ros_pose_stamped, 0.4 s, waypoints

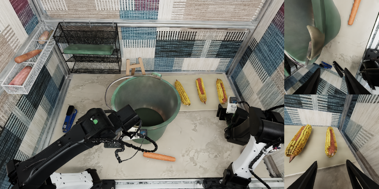R 409 -416 59, 94 -19 -29, -16 -98 14, 72. L 156 180 252, 43 -1 -91, -90 3 -43, 56. Camera -147 94 885, 62 -2 -79, -2 -100 1
right_pose: {position: {x: 0.4086, y: -0.4162, z: 0.0594}, orientation: {x: 0.803, y: -0.024, z: 0.587, w: 0.104}}
right_gripper: {position: 0.0724}
left_pose: {position: {x: 0.1565, y: 0.1801, z: 0.2519}, orientation: {x: -0.680, y: 0.700, z: -0.157, w: 0.151}}
left_gripper: {position: 0.0561}

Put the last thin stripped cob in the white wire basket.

right_pose: {position: {x: 0.4086, y: -0.4162, z: 0.0595}, orientation: {x: 0.802, y: -0.024, z: 0.587, w: 0.104}}
right_gripper: {position: 0.0722}
left_pose: {position: {x: 0.1115, y: 0.0378, z: 0.1698}, orientation: {x: -0.639, y: 0.751, z: -0.044, w: 0.162}}
left_gripper: {position: 0.0563}
